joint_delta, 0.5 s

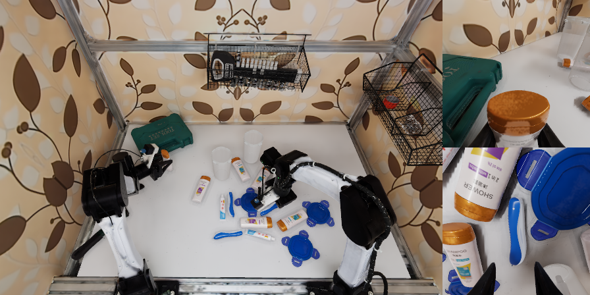R joints 30 108 78 -61 1 -87, 294 -138 53, -1 -2 -100, 89 46 -2, 43. L joints 17 124 56 42 63 21, 476 299 71, 66 -73 -19, -74 -67 2, 42. Camera -119 61 887, 63 1 -78, 0 -100 -1

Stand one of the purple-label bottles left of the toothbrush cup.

R500498501502498500501 L503539497580508484495
